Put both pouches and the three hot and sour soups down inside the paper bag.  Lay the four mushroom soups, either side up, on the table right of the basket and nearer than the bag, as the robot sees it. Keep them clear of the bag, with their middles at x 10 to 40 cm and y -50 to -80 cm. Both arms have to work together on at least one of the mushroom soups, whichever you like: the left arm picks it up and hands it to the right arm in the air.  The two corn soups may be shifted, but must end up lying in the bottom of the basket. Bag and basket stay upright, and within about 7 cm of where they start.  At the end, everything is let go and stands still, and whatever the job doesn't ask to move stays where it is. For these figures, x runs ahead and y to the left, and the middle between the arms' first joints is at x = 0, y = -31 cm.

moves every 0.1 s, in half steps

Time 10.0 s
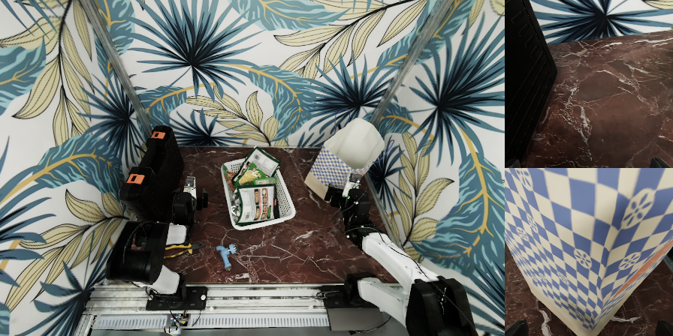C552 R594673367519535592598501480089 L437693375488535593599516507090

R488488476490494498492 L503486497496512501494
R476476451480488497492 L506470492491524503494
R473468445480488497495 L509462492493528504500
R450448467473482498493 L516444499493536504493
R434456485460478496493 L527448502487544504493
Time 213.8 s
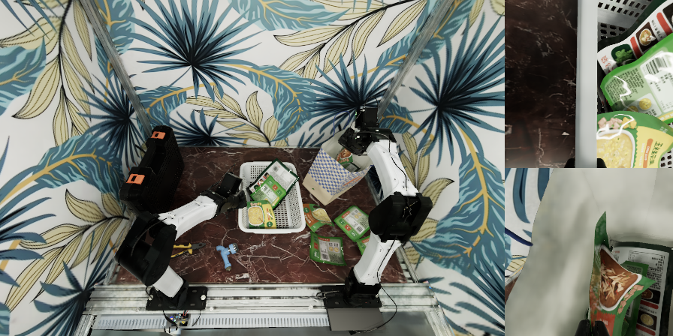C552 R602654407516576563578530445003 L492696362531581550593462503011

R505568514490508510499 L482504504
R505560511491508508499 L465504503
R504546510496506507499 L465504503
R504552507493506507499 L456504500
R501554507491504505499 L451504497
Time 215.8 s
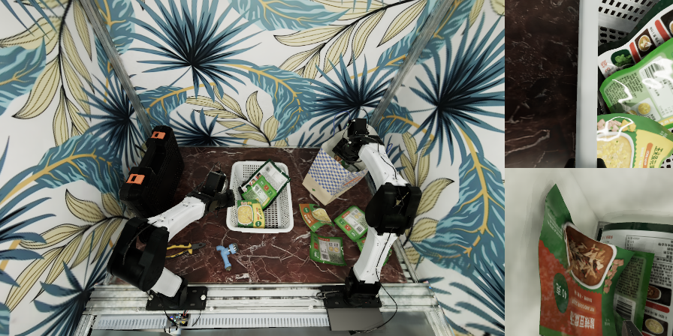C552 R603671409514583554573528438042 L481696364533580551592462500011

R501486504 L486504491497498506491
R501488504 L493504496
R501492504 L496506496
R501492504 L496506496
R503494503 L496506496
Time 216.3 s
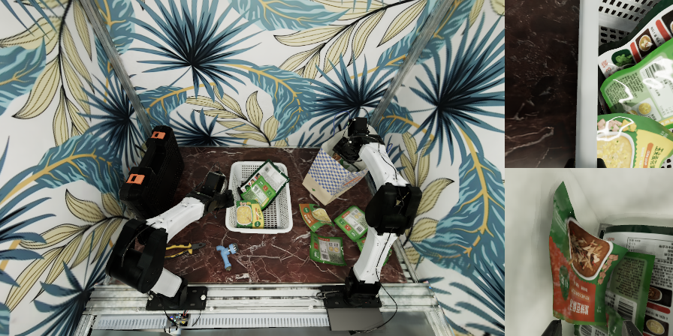C552 R603670410514582555573529438042 L480696363532580551593462501011

R501496501 L497504497
L496504498
L497502500
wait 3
R501452501510498488500
R504406502519496476500
R493364487525494465500
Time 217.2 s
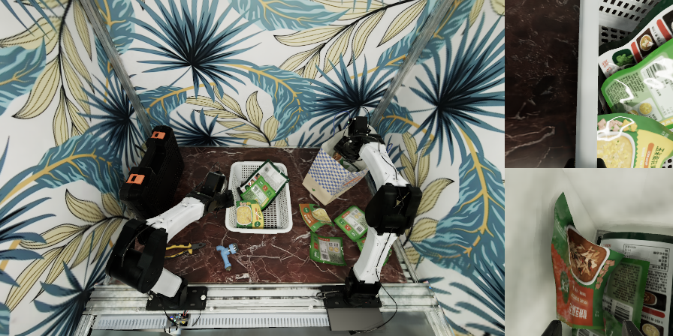C552 R605667410519580557574526439042 L480696363532580551593463501011

R477332470532492458500
R477360467526492467500
R463374455526492467500
R452402446521492464500
R438434446515490464500
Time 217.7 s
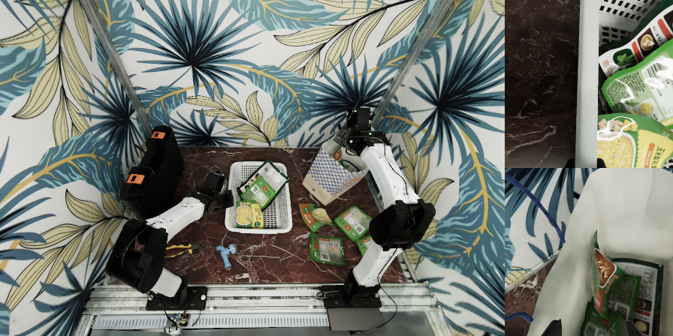C552 R596643404530564571583520448042 L479696363531580551593463501011

R422442453515486469500
R429448460516488474500
R458462473512494481500
R455472476509490483500
R446478474507486485500
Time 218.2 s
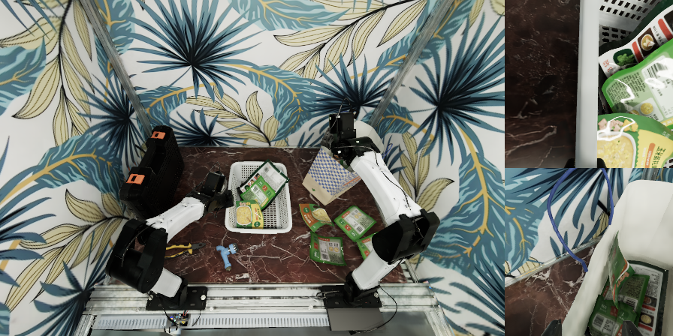C552 R582637398531555577589511457042 L479696363531581551593463501011

R426480468507482485500
R439478473506484489500
R441480476503484492500
R440488474500482492500
R426492471497478491500
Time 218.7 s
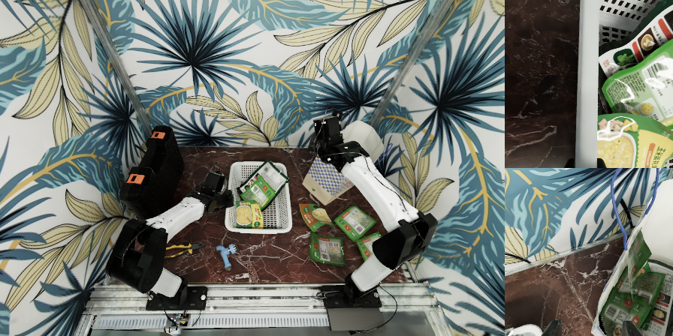C552 R568636394524553581595506468042 L479696363531581551593464501011

R437494474497480491500
R441506473492478494496
R441516476487476495500
R427526473485472495500
R413540472479466498495
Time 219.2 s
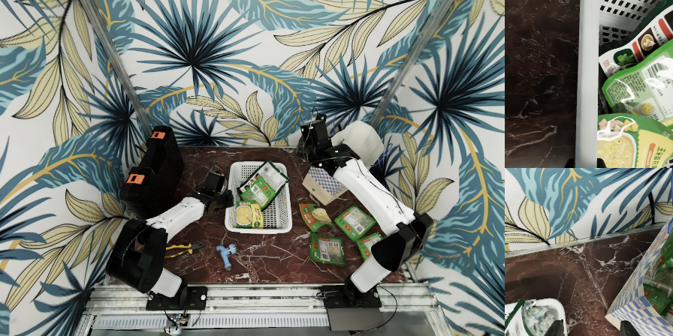C552 R555637390514556582598503481038 L479696363531581551593464501011

R413554475475466499495
R421564478472468499500
R424574475469468499500
R424576472467468501500
R427570473469470502500
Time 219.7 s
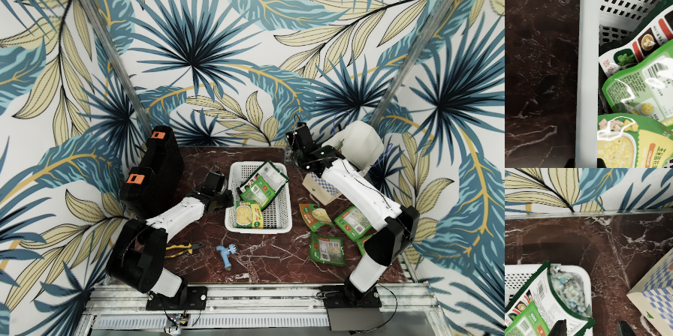C552 R542649387501568573600501497034 L479696363531581550593464501011

R427572470467470503500
R432572468467470506500
R436568467469470505500
R451552472476476504500
R455544473479478504500
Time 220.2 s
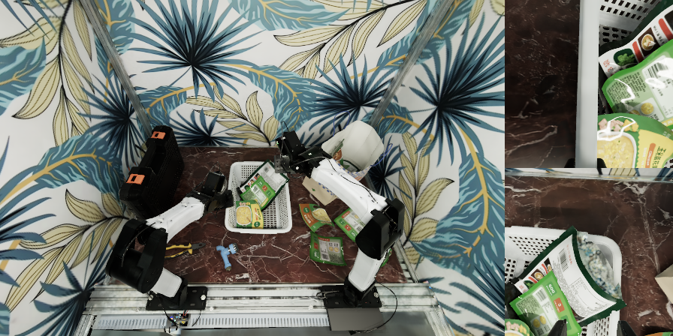C552 R532660383491578561599504510034 L479696363531581550593464501011

R460538475480480502500
R461536476480482502500
R464536476482484501500
R468530478484484501500
R474526478486486502500
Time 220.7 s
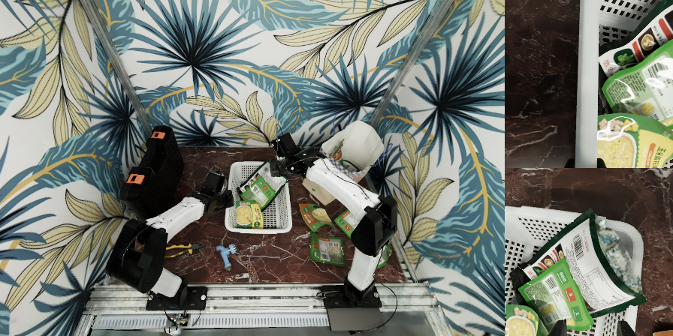C552 R528665381486583555599507516034 L479696363531581550593464501011

R475524480487486501500
R474524481487488501500
R474526481486488500500
R476524481487488501500
R482518484490490501500
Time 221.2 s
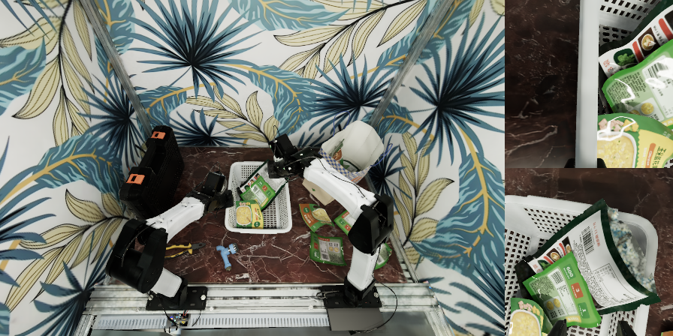C552 R526667380483584551598508518034 L479696363531581550593464501011

R488512484492492500500
R489512486492492500500
R489512486493492498500
R489510486493492498500
R490510490494494500500
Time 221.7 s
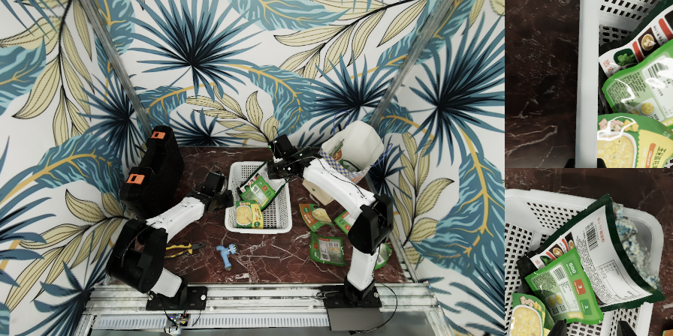C552 R525668379482585549598509520034 L479696363531581550593464501011

R493506493494496500500
R497504497
hold
hold
hold
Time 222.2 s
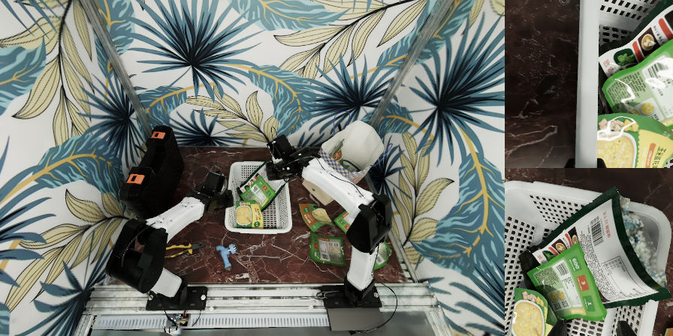C552 R524669378482586547597509522034 L479696363531581550593464501011

hold
R494514525502490496482
R484526551502478493482
R481538567500470489490
R484546573499468487489
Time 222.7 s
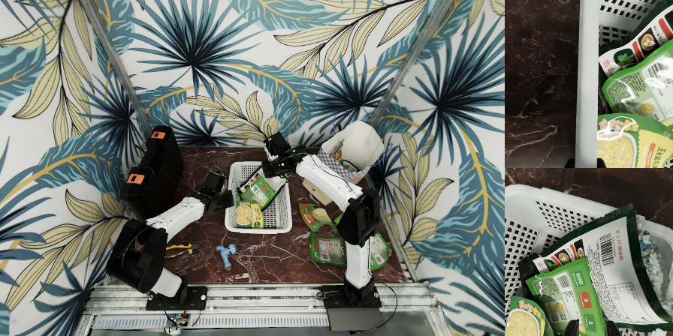C552 R520673385480587545595506531014 L479696363531581550593464501011

R487546573499466487489
R487540568500466489500
R486552558499472490496
R486564546499480493500
R491558531497486494500
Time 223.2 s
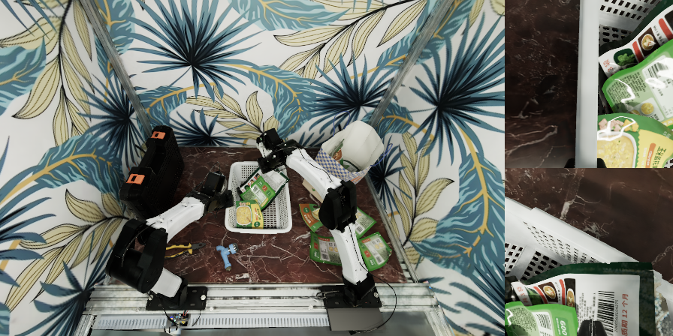C552 R516684398478589541588500547000 L479696363531581550593464501011

R489560529497492497500
R486556538
R488552539
R491550537
R498532530
